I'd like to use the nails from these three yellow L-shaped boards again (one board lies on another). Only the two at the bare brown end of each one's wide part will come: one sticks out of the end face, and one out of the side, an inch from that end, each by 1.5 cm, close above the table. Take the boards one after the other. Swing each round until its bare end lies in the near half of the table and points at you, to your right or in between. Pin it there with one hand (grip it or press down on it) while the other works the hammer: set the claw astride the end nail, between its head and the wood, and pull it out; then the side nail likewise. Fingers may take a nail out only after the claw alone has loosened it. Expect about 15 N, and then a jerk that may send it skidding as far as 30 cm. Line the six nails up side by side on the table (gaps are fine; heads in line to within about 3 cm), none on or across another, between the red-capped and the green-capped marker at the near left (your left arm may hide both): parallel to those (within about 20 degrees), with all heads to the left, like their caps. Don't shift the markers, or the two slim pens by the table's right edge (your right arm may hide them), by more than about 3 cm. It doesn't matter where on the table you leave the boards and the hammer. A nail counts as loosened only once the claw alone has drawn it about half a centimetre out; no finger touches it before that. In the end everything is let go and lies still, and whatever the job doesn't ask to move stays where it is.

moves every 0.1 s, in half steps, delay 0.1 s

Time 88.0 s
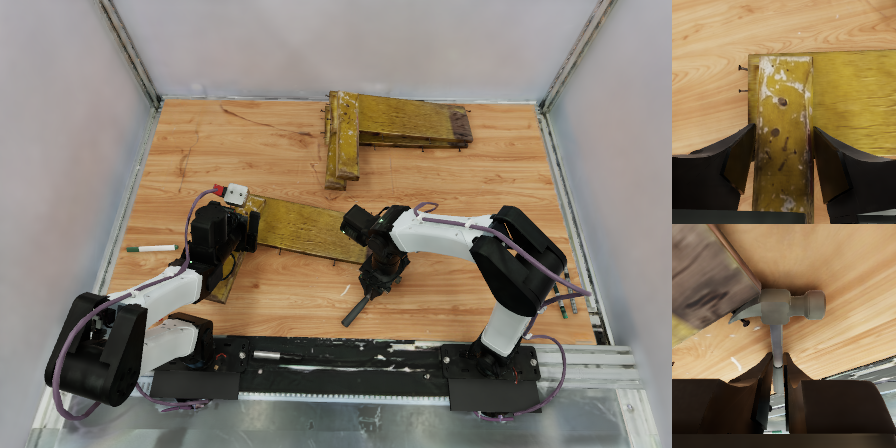C562 R518731330502600498574497433010 L441721369518551584597506476058

R471492502 L456608413446506537490
R468492503 L456608413446506537490
R466492502 L455608414446506537490
R469492501 L455608414446506537490
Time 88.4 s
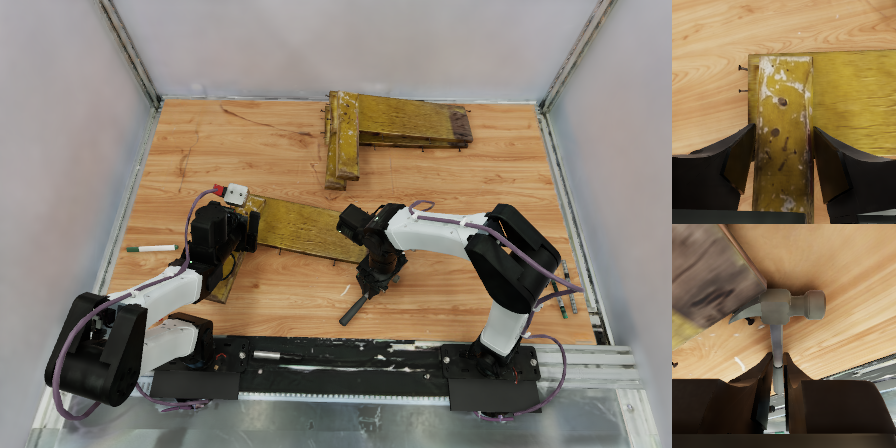C562 R517730330504600497573495432010 L441721369518551584597506476058

R469492501505496504491 L455608414446506537490
R469492501504496506491 L456608413446506537490
R471492502504496506491 L455608414446506537490
R500500500500500500491 L455608414446506537490
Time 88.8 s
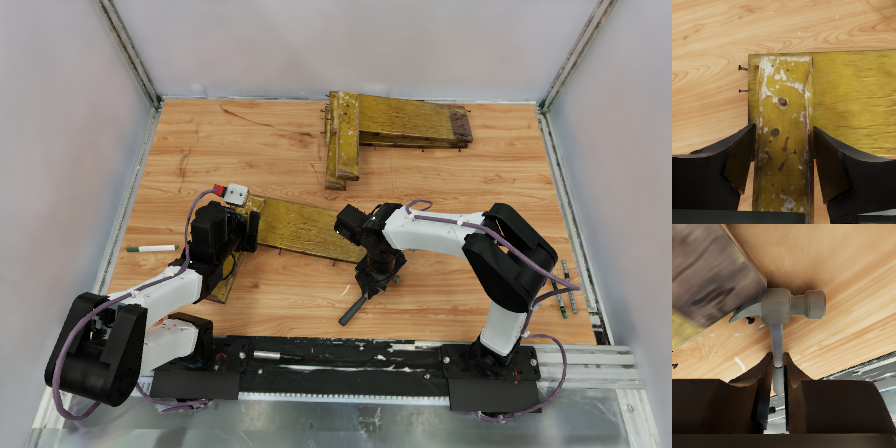C562 R517730330507600497573493432010 L441721369518551584597506476058

R500500500500500500491 L455608414446506537490
L456608413446506537490
L456608413446506537490
L455608414446506537490
L455608414446506537490
L455608414446506537490
L456608413446506537490
L456608413446506537490
L456608413446506537490
L456608413446506537490
L455608414446506537490
R498500499500494504491 L455608414446506537490
R497500501501488507491 L456608413446506537490
R500500500500476509491 L456608413446506537490
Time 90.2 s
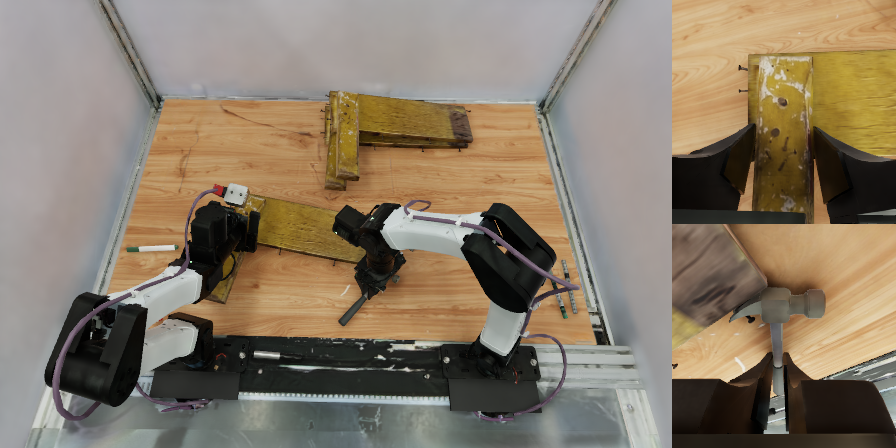C562 R517730330507600498573493432010 L441721369518551584597506476058

R500500500501464512491 L455608414446506537490
R504500500501454512491 L455608414446506537490
R508500497501448512491 L456608413446506537490
R511500496501444512491 L456608413446506537490
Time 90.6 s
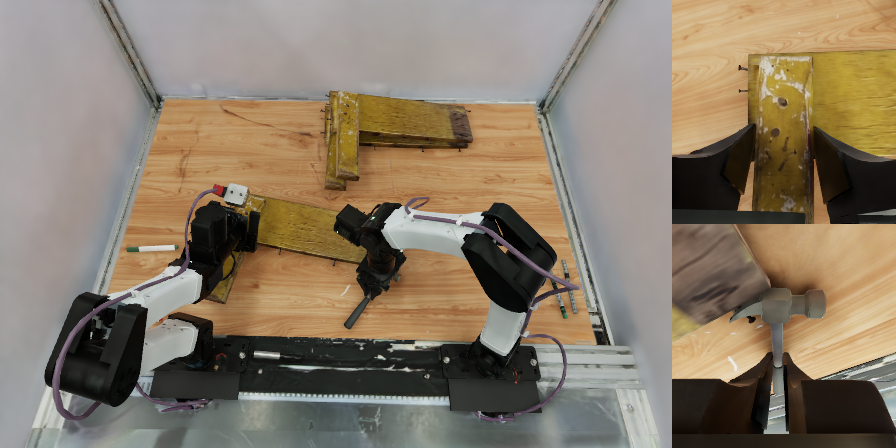C562 R519730330508600497582492443010 L441721369518552584597506476058

R512498497501442512491 L456608413446506537490
R512498499501444512491 L456608413446506537490
R509498500503446512491 L456608413446506537490
R508498501503448512491 L456608413446506537490
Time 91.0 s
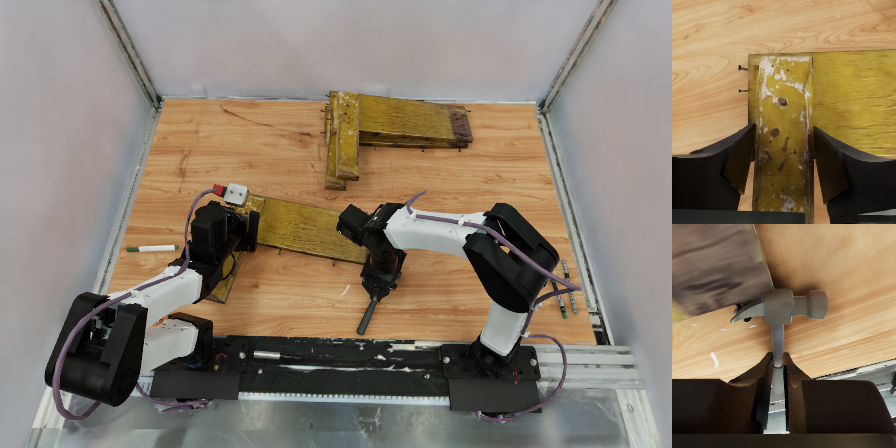C562 R522730329508600497592492462010 L440721369518552584597506476058

R505498502503452512491 L456608413446506537490
R505496502503454512491 L456608413446506537490
R505496504503456512491 L456608413446506537490
R507496503503454512491 L458608413446506537490
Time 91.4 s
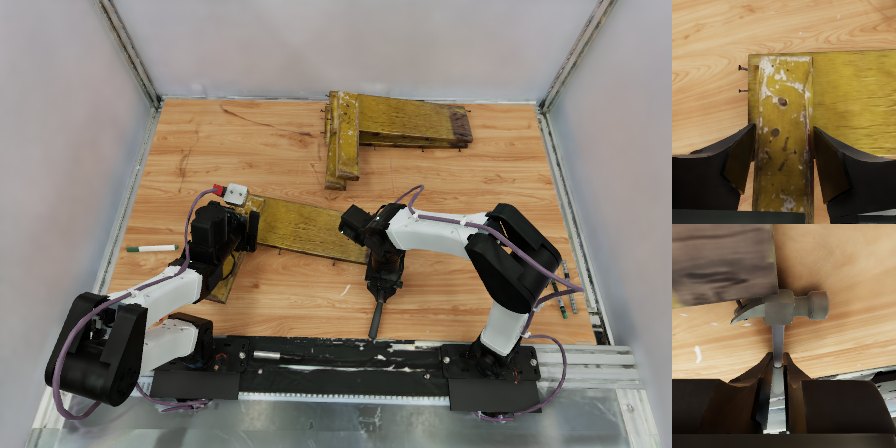C562 R525730329508600497597492478010 L440721369518552584597506476058

R509496504503454512491 L456608413446506537490
R511496505503454512491 L458608413446506537490
R513496506503456512491 L458608413446508537490
R516496503502462510491 L458608413446508537490
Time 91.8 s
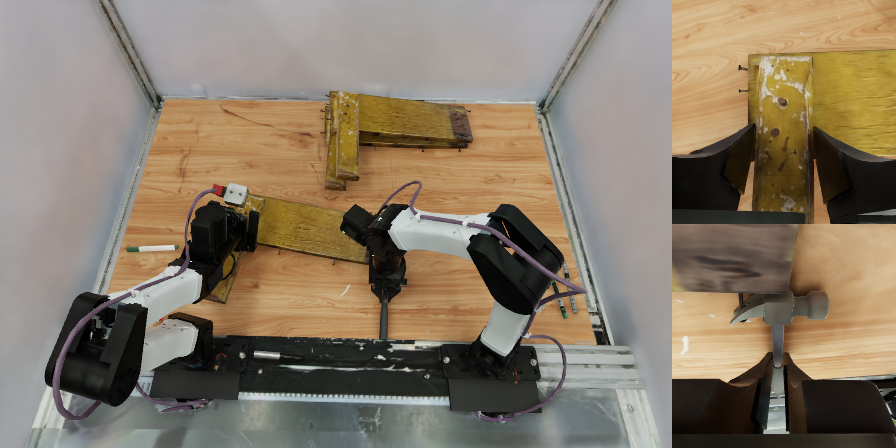C562 R526731329506600498600494497010 L440721369517552584597506477058

R516496503502466510491 L458608411446508537490
R508494497503482508491 L458608411446508537490
R501494492503496508491 L458608411446508537490
R491492485501518507491 L458608413446508537490
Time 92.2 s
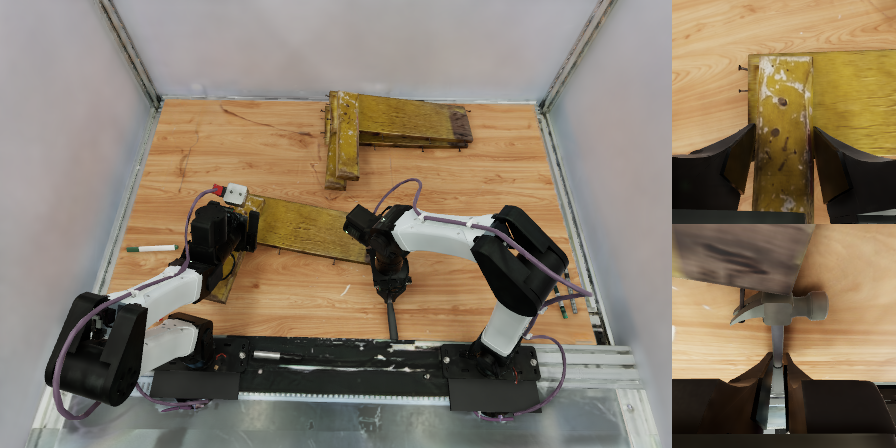C562 R528731329505600499600495507010 L440721369517552584597506477058

R483492479502536505491 L458608411446508537490
R477492472500550504491 L458608411446508537490
R473492468500556504491 L458608413446508537490
R474492471498560504491 L458608411446508537490
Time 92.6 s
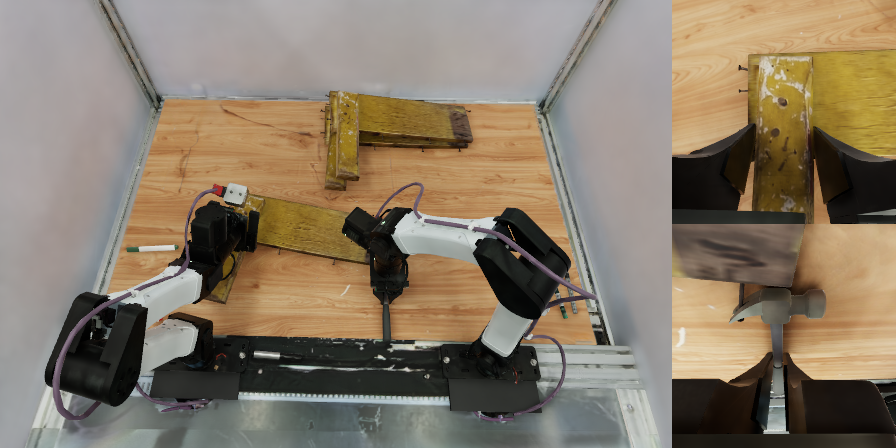C562 R525730327503600500600497491010 L440721369517552584597506477058

R476492476499564502491 L458608411446508537490
R492494479499560502491 L458608411446508537490
R504494480498552499491 L458608413446508537490
R533494480498538499491 L458608413446508537490
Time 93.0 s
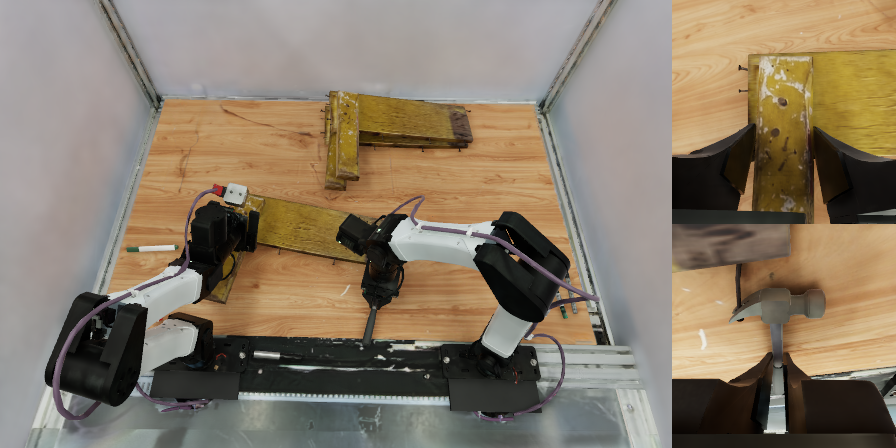C562 R520730324500600500594500466010 L440721369517552584597506477058

R555494479497524497491 L458608411446508537490
R564494478497514497491 L458608411446508537490
R564496480496510494491 L458608413446508537490
R549496489498508495491 L458608413446508537490
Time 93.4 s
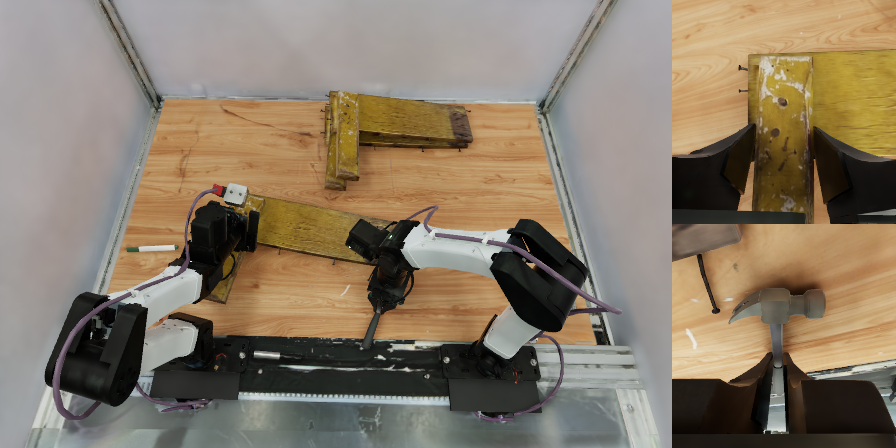C562 R524730322499600500591501459010 L440721369517552584597506477058

R537498490496506494491 L458608413446508537490
R529498489496504494491 L458608411446508537490
R528498491496504494491 L458608411446508537490
R528498491496504494491 L458608411446508537490
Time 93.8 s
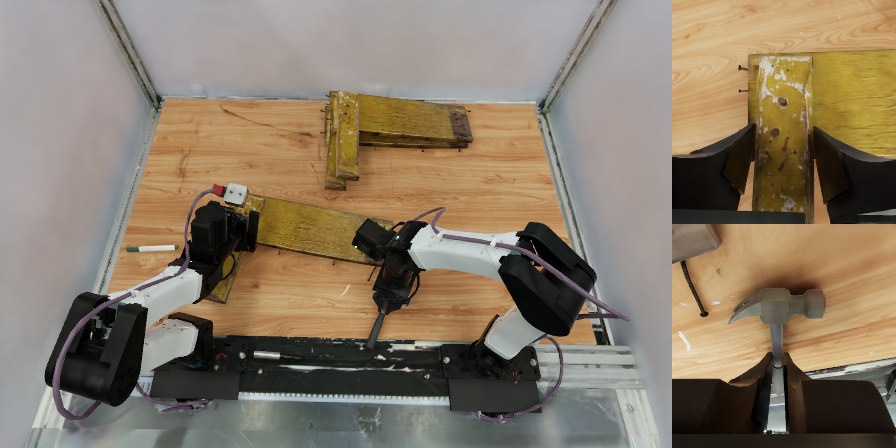C562 R526730322499600500591501458010 L440721369517552584597506477058

R528498491496504494491 L458608413446508537490
R524498491496502494491 L458608411446508537490
R519496491498500495491 L458608411446508537490
R515498491 L458608411446508537490
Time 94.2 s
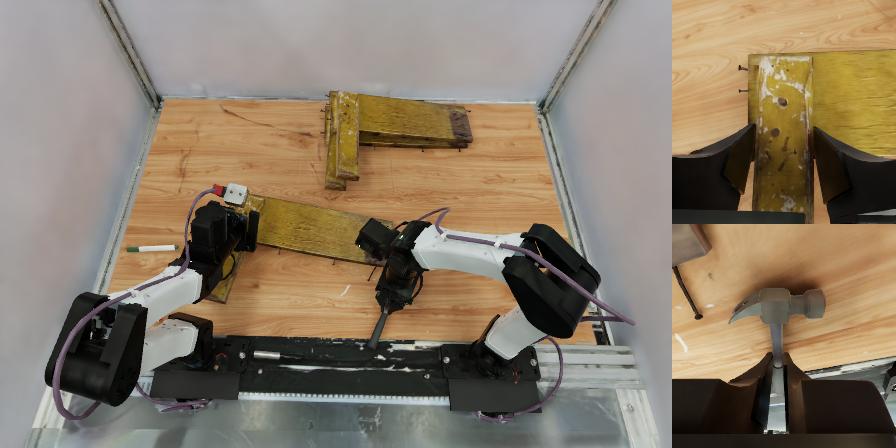C562 R527730321499600500590500457010 L440721369517552584597506477058

R511500494 L458608411446508537490
R505500498 L458608411446508537490
R502502501 L458608413446508537490
L458608413446508537490
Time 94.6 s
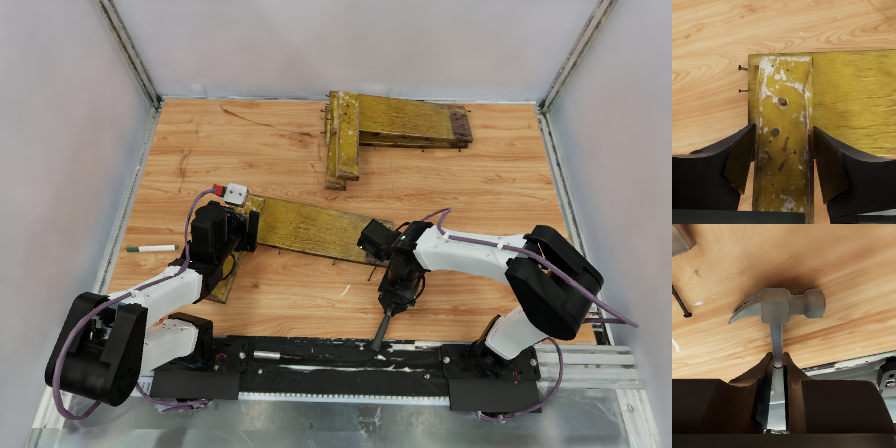C562 R529729320501600499590499457010 L440721369517552584597506477058

L458608411446508537490
L458608411446508537490
R501496503 L460602417450508535490
R503488503 L462598422450506533490
R514474504 L468584433459506528490
R524462506 L474570445466504522490
R555456518502504501491 L480556456472504518490
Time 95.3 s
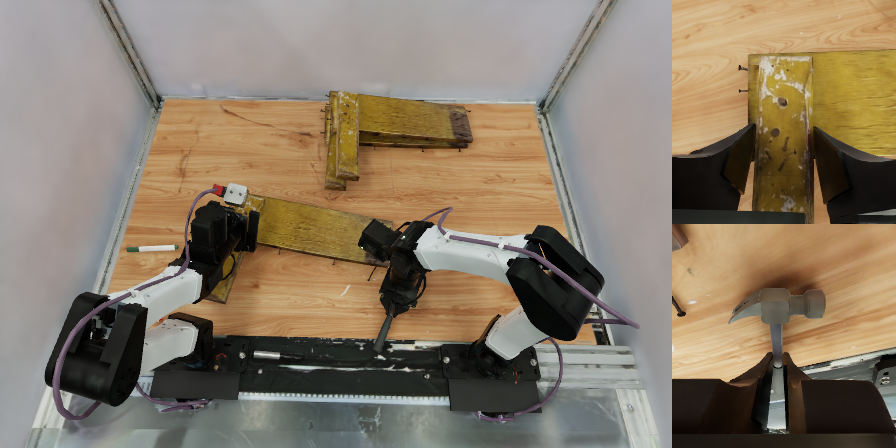C562 R531728320502600498590497457010 L440721369517552584597506477058

R583460524 L486546468479502513490
R620472531500506500491 L492528479485502509490
R647488524 L496512489491502505490
R659498520495498496491 L498494490493500506490
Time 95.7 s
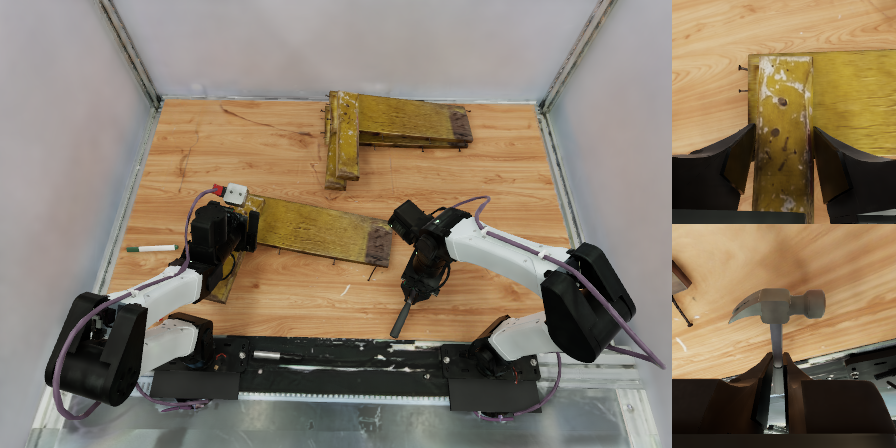C562 R546722326499600500586501449010 L440721369517552584597506477058

R659498520495492496491 L501476494496500509490
R654498522496488498491 L500470496496500509490
R653498526498486499491 L500466500498502510490
R645498527500484500491 L498470505500502509490
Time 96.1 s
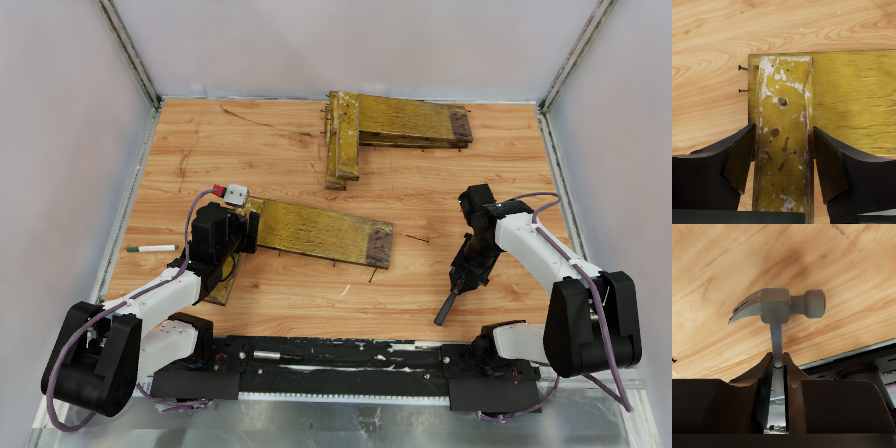C562 R572722331500600499581499442010 L440720367516554582597506477058

R637496530500482500491 L499472508503502508490
R606492536502480501491 L500472511503502508490
R581492538504482500491 L501472512505502509490
R545494531506484501491 L501472513506502507490
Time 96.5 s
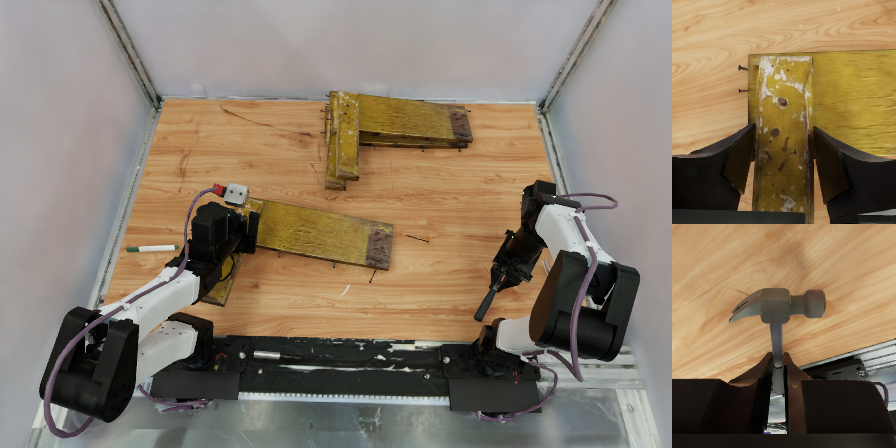C562 R590722332499600496582498442010 L440720367516555582597506477058

R522496525507486499491 L499474513506502507490
R511496525507492499491 L497476512506502507490
R508494526507496499491 L498480510507502505490
R507494525507498499491 L499486508505502504490
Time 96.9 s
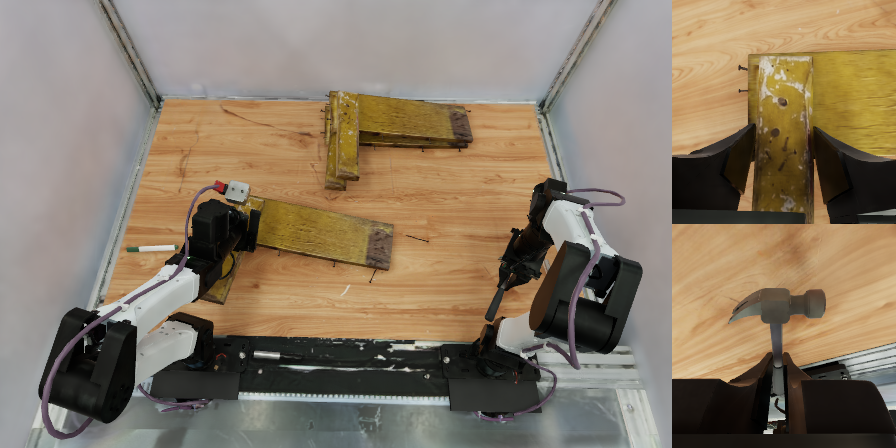C562 R592722333499600495585498447010 L441717368515555582597508476058

R507494525507498499491 L498492505
R505496522507498499491 L498496504
R502500514
R500502509
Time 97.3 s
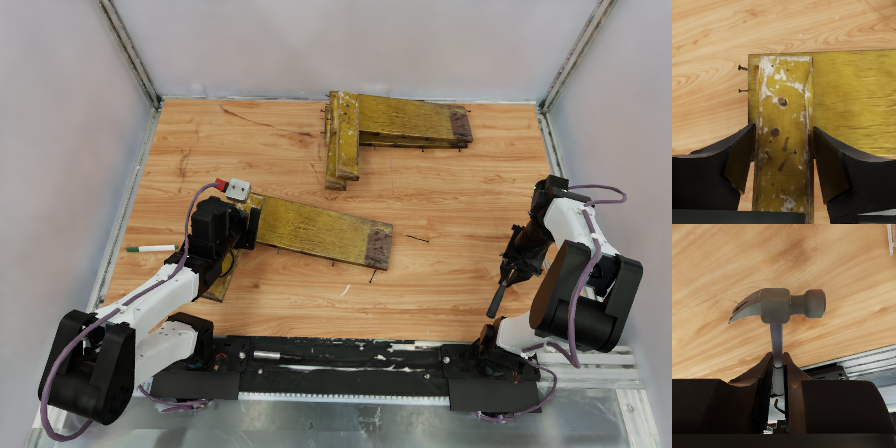C562 R593721335500600497585499447010 L441716368515554583596510476058

R499500506
R499500506
R500500504
hold
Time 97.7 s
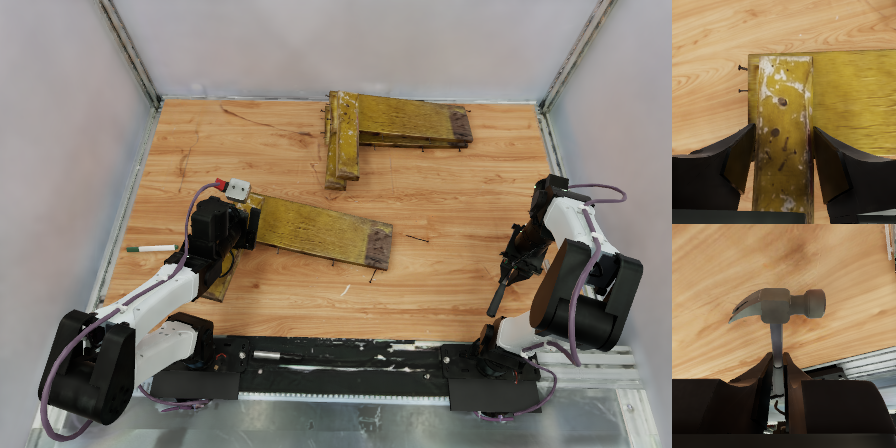C562 R593721335500600498585499448010 L441716368515554583596510476058

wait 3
L504496502502500496490
L507492503503500493490
L507482505504502486490
L507472510504502480490
L485470513505506478490
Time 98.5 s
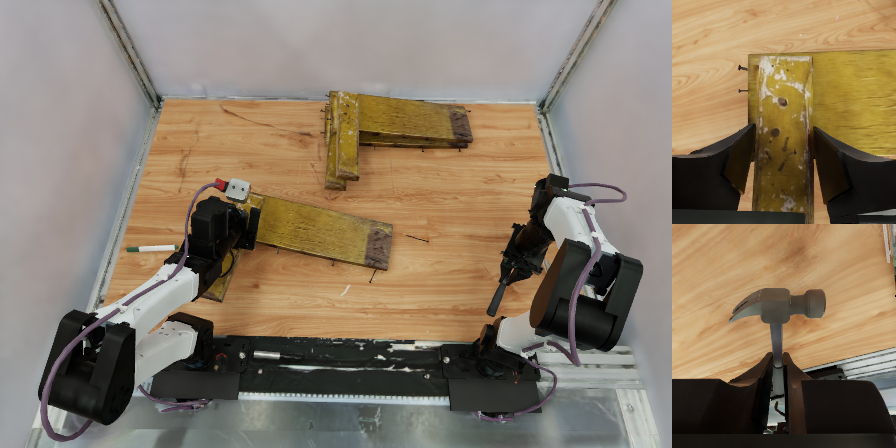C562 R593721336500600498585499448010 L440717368515555582597509476058

L472466518505510478490
L444468523504516480490
L426470528505522485490
L416476537503530484490
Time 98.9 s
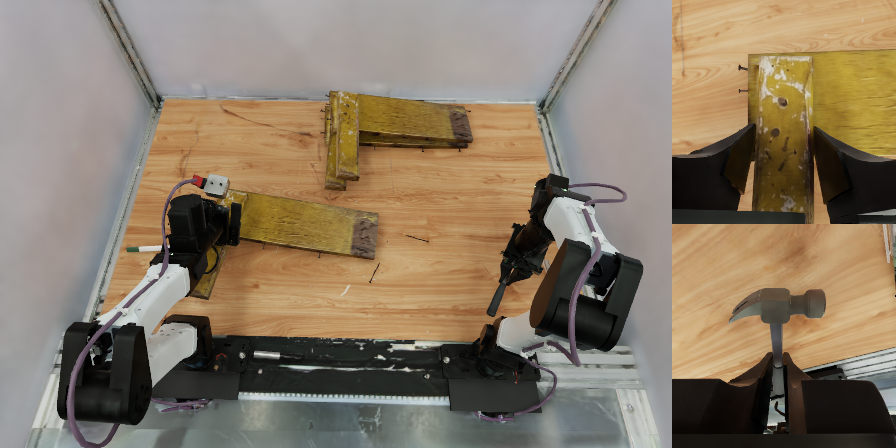C562 R593721335500600498585499448010 L426714371513554583598505481058

L415488543500536485490
L427496555499540482490
L437496562502540481490
L448492578503536479490
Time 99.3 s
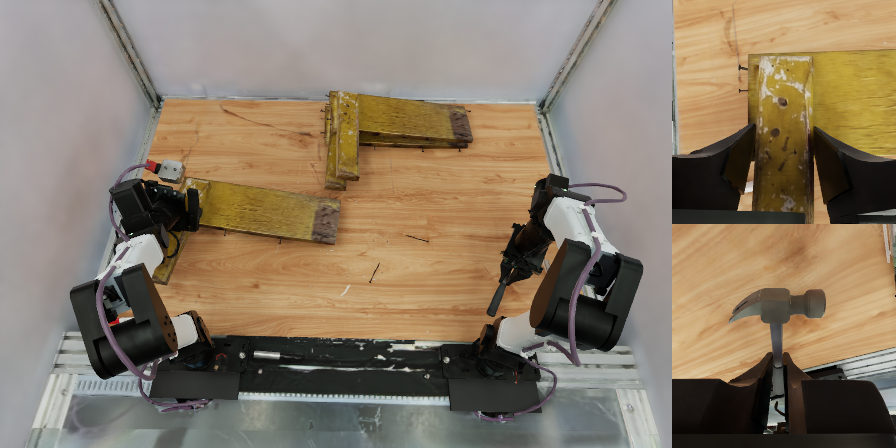C562 R593721335500600498585499448010 L403714380515556582598504479058

L456490585503532479490
L466490596503526477490
L473494600502522477490
L485498603498516475490
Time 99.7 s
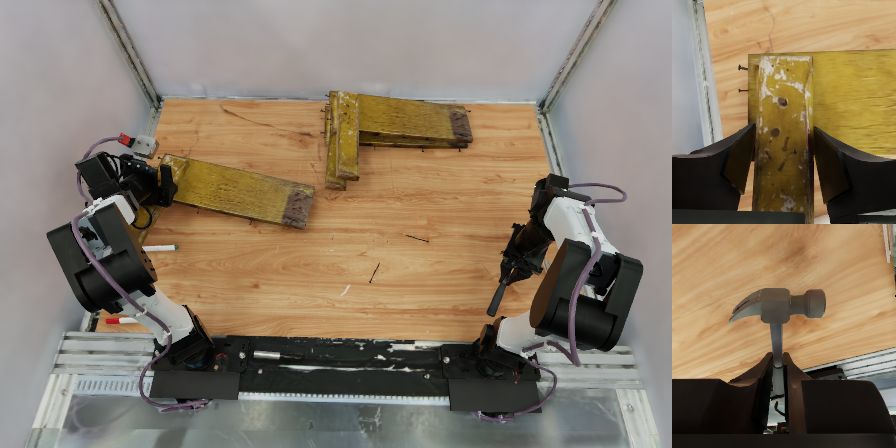C562 R593721335500600498585499448010 L388712398520553583596506473058

L490500607495510476490
L500500609495504476490
L506502610495498476490
L521506610493494477490
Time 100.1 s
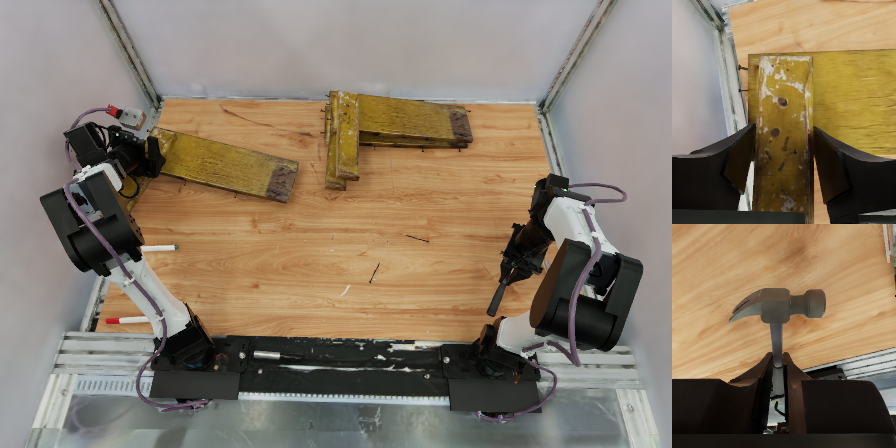C562 R593721336500600498585499448010 L379710418519550584596509473058

L526510608491490476490
L527510606491486476490
L525508605491482476490
L524506594492480479490
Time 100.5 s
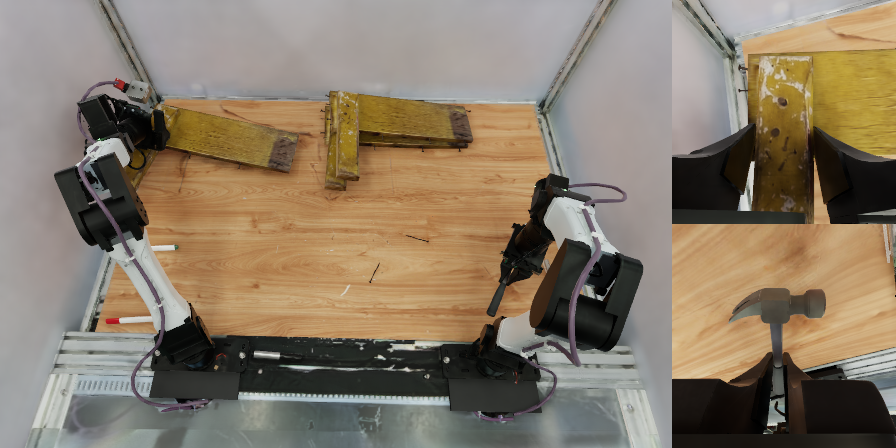C562 R593721336500600498585499448010 L379710438516549586597508478058

L525504586492480479490
L527506567492482479490
L527508558492484479490
L525524533490488483490
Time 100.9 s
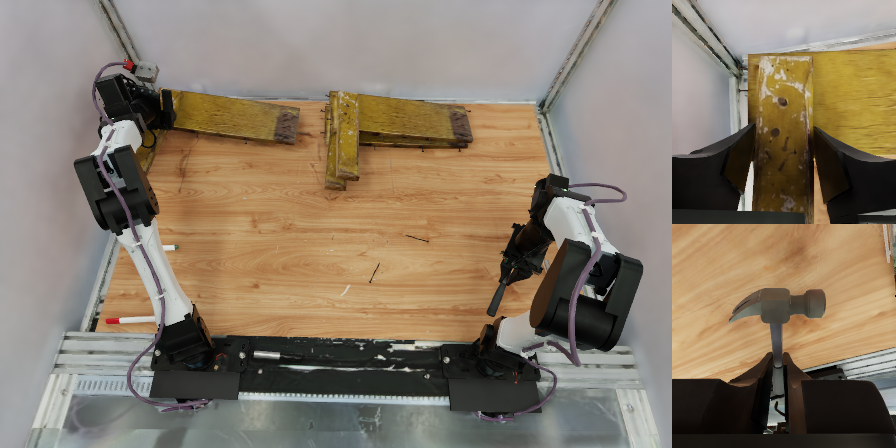C562 R593721336500600498585499448010 L380711452509550586599508486058

L522538514488490484490
L520556494483494484490
L518564484482496486490
L519564482484496486490
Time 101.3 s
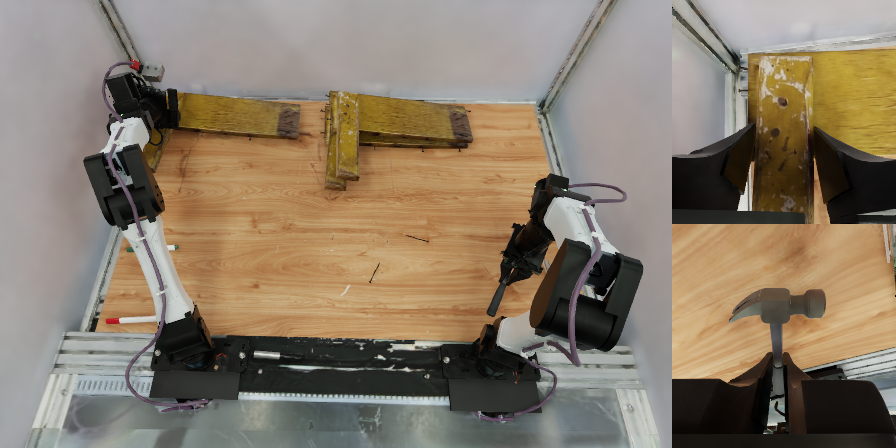C562 R593721336500600498585499448010 L380719453505555583599506490058

L521560483485498489490
L519554482486500492490
L520558480486500492490
L520558480486500492529
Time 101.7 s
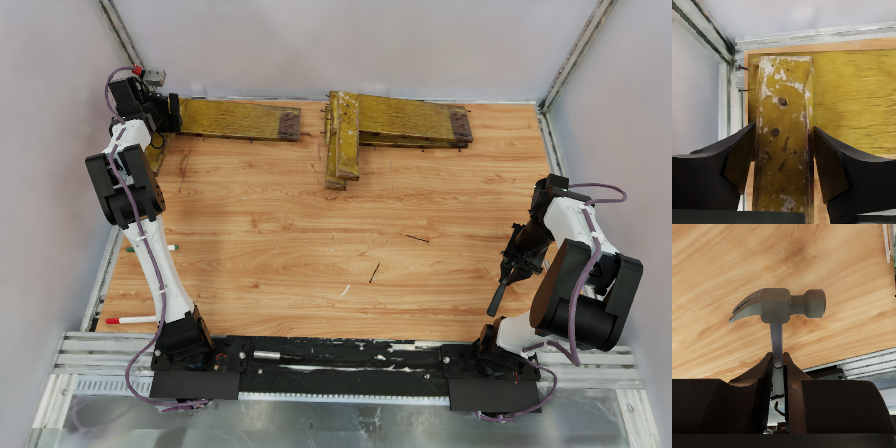C562 R593721336500600498585499448010 L380720452505556583599505490058

L520558480486500492529
L520558480484500491528
L522566475481500489500
L521568472478500490500
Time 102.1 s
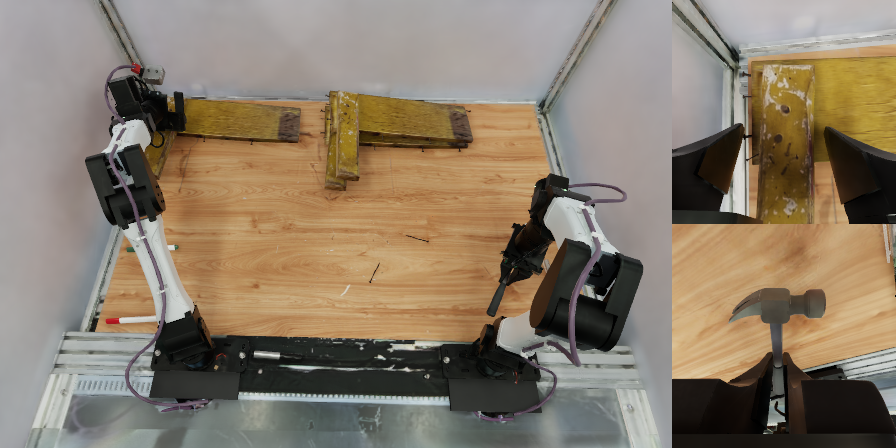C562 R593721336500600498585499448010 L380719454505554584599506491086

L519566471480500491500
L513556475482500492500
L511546476484500493500
L511544476484500493500
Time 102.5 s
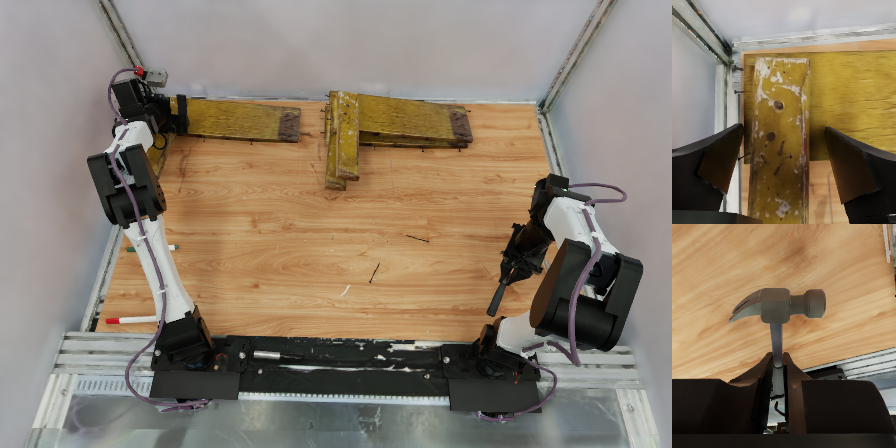C562 R593721336500600498585499448010 L381721453505555583599505491086

L509532469484500493500
L508520462484500493500
L507500449484500493500
L507478435484500493500
L505456424486500492500
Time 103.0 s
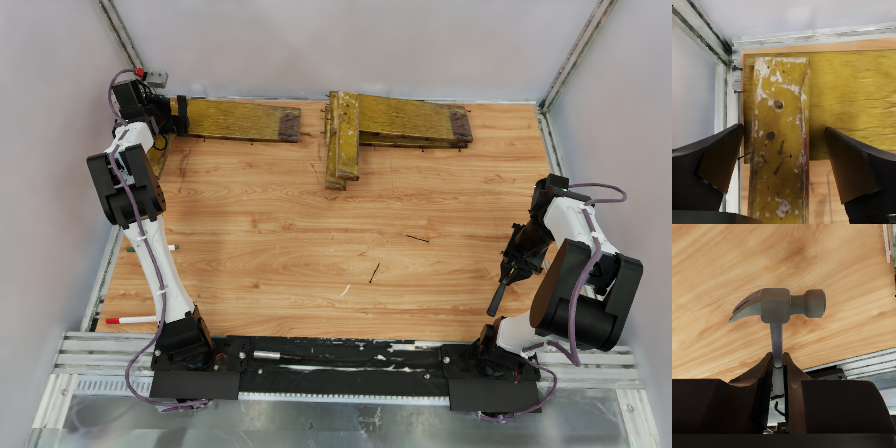C562 R593721336500600498585499448010 L382721451505556583599504491086

L502432422490500493500
L502408426499502493500
L494386434509502495500
L491380452516504498500
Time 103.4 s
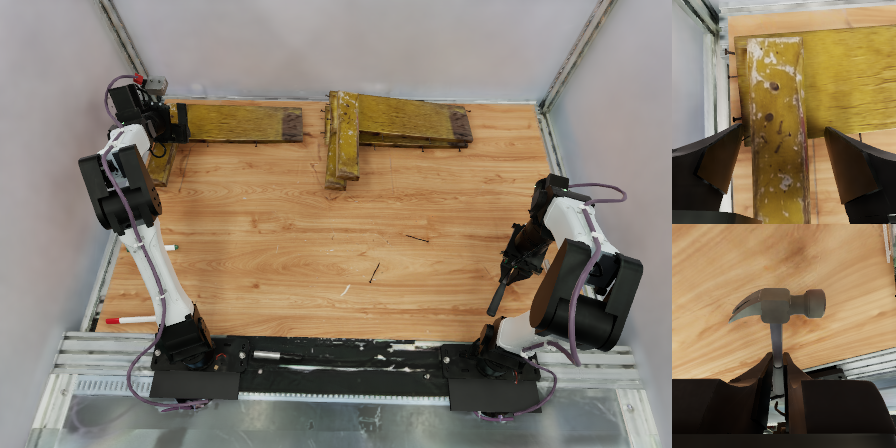C562 R593721336500600498585499448010 L384720439508563577600499491086

L490380469520504500500
L490400487519504502500
L496424494514504502500
L497440497513504501500
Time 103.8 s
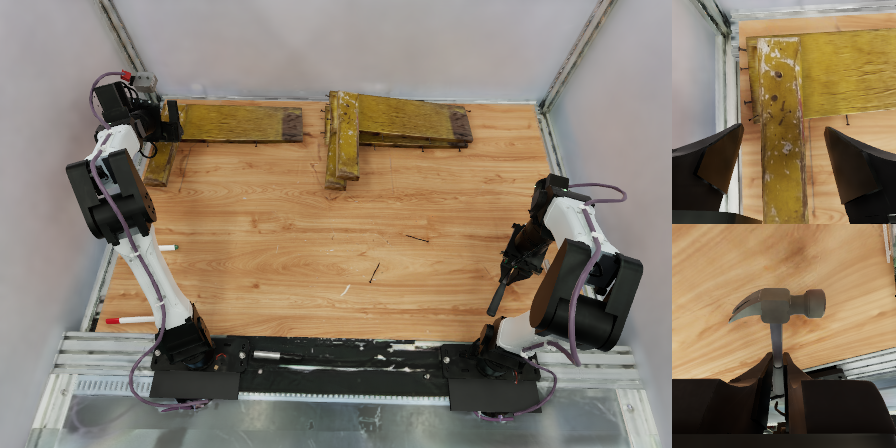C562 R593721336500600498585499448010 L383711436508560580600499491086

L496444498511504500500
L495442498513504501500
L494440499513504501500
L494442499512502503500
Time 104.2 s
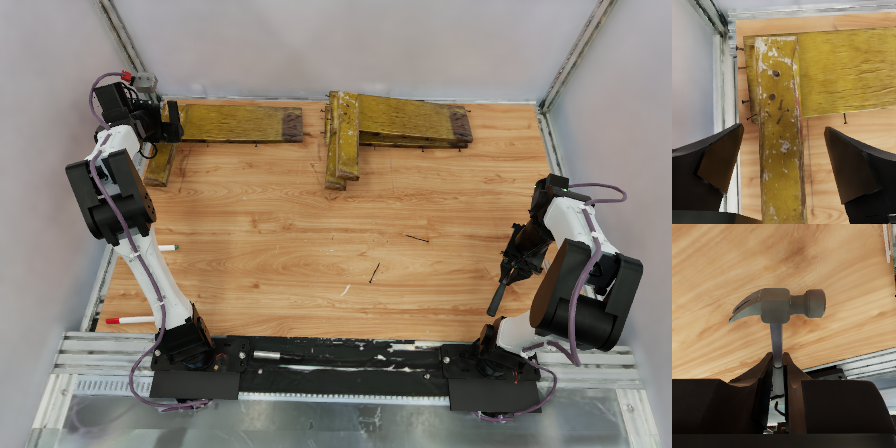C562 R593721336500600498585499448010 L384711435509559580599498490086

L494450499509502504500
L499470502505502502500
L501494503
L499510502
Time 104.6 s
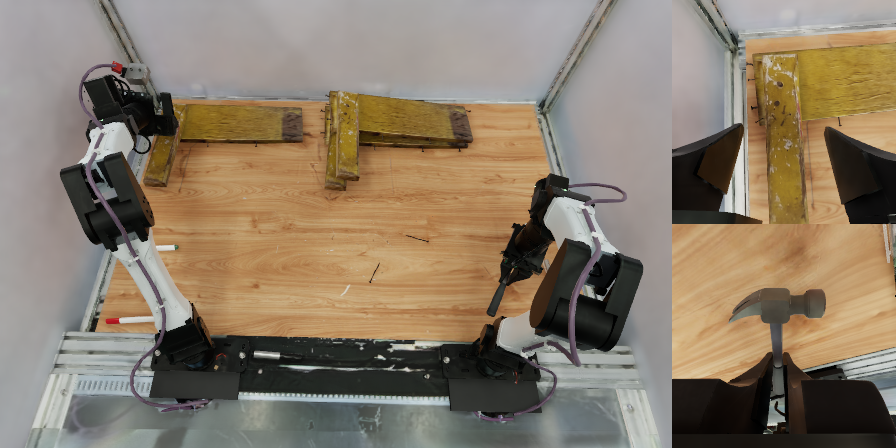C562 R593721336500600498585499448010 L383703435509555583599500489086

L497512503
L497510503
L497510503
L497510503
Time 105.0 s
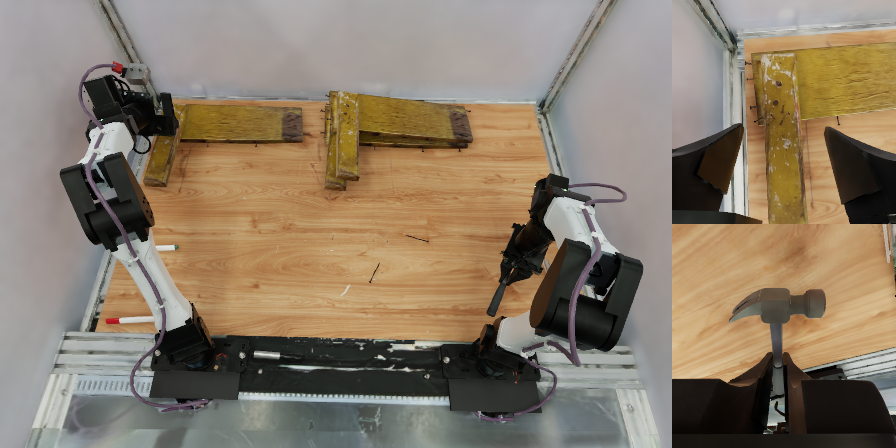C562 R593721336500600498585499448010 L383703435509555583599499489086

L496508505
L496508505
L497510503
L497514501
L500516500
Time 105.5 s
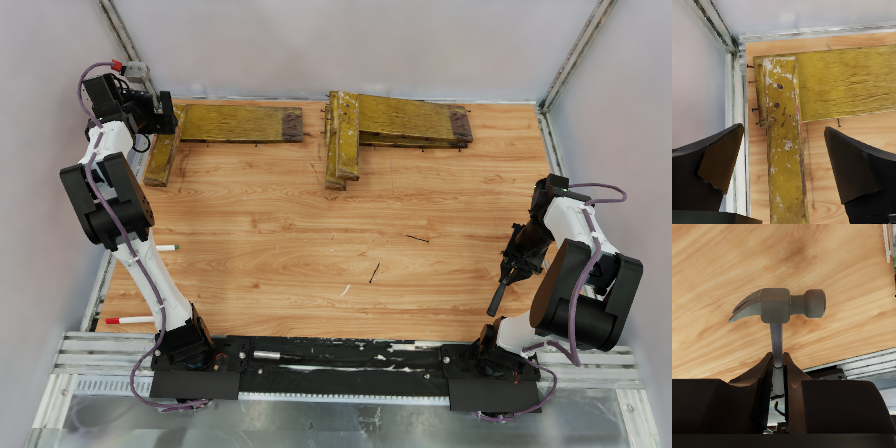C562 R593721336500600498585499448010 L383703436509555583599500489086

L500512500
L500506500
hold
hold
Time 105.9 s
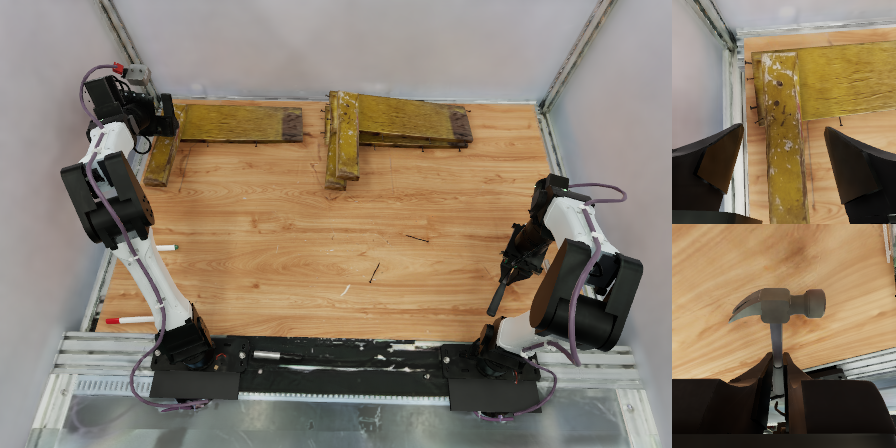C562 R593721336500600498585499448010 L383704436509556582599500489086

hold
L515498487498504499495
L529498474497508501495
L566498440491520500492
L600494407487532499495
L632470386488542501491
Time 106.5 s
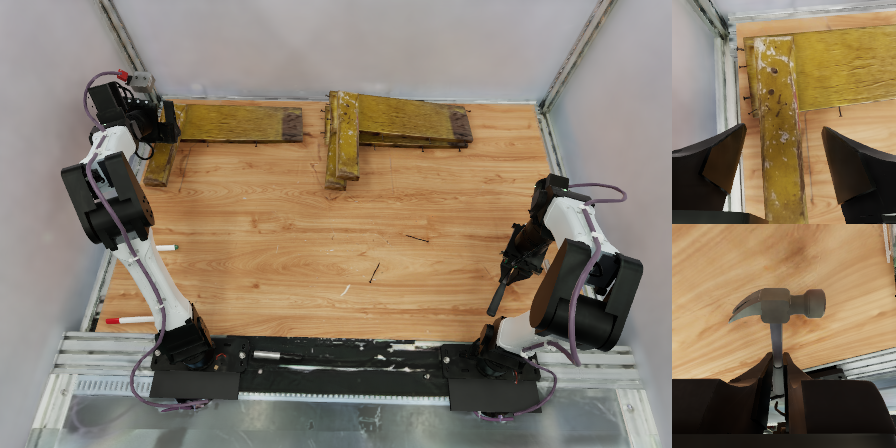C562 R593721336500600498585499448010 L386711428513562577599497486078

L655450383492550503494
L669454385491556505491
L671474381487556505495
L670498378482554505492
